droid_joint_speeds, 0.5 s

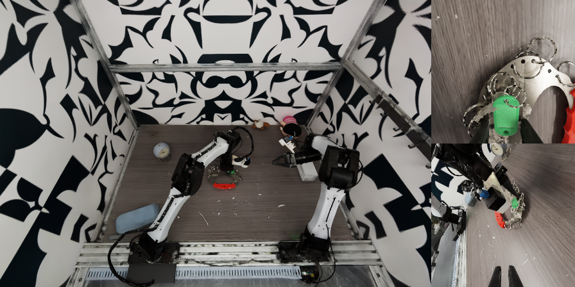R joints -13 129 93 -89 -66 -73, 368 -238 130, 0 94 -34, 61 -27 -75, 9. L joints -37 146 130 -71 9 57, 382 -13 32, -7 -13 -99, -100 6 6, 29. Camera -116 62 885, 62 -1 -78, -1 -100 1

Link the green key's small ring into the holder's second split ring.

[0.00, 0.00, 0.00, 0.00, 0.00, 0.00, 0.91, 0.01, 0.03, 0.02, -0.02, 0.00, 0.01, 0.69]
